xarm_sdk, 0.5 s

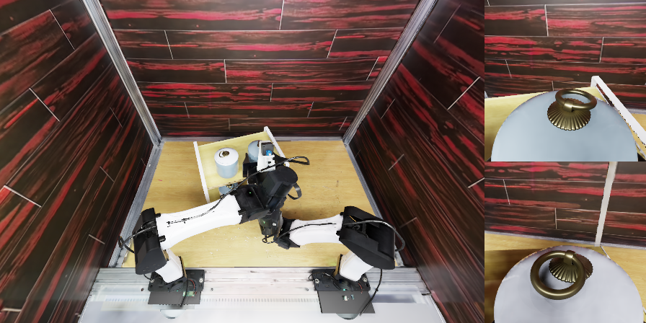R 300 4 192, 98 19 -10, 19 -98 2, 75. L 308 4 374, 99 13 -9, 13 -99 -2, 76. Camera -114 59 876, 62 0 -78, 0 -100 0
right.set_servo_cartesian([300.1, 4.4, 192.1, 170.2, -83.9, 20.7])
right.set_gripper_position(740)
left.set_servo_cartesian([307.9, 4.0, 374.3, -167.8, -84.6, -4.7])
left.set_gripper_position(749)

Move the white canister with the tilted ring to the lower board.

right.set_servo_cartesian([273.7, -5.3, 192.1, 169.6, -83.8, 24.5])
right.set_gripper_position(850)
left.set_servo_cartesian([280.0, 0.4, 371.2, -163.3, -84.2, -13.9])
left.set_gripper_position(850)
